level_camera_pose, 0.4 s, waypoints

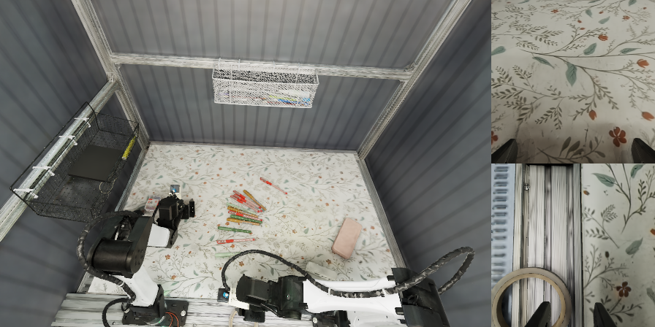R 1 799 99, -52 85 5, 6 -2 100, 36. L -262 844 476, -5 50 86, 100 6 3, 95. Camera 871, 2 77 63, 100 -2 0
R500700275448585505506498600036 L434711369495550586600506503095

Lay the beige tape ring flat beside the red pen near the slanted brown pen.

R502707273457590503504499600036
